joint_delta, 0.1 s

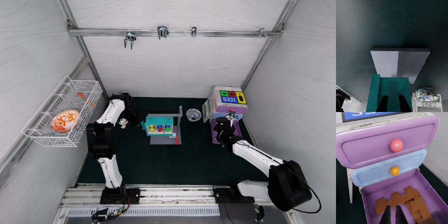R joints 18 73 38 1 43 24, 363 -309 179, 79 -46 -41, -50 -86 1, 9. L joints -2 111 97 -76 25 -92, 364 227 144, -2 -42 -91, 100 0 -2, 10. Camera -125 64 865, 64 -2 -76, -1 -100 1

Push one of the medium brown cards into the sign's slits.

R486440531282469544506 L500500500500500500490
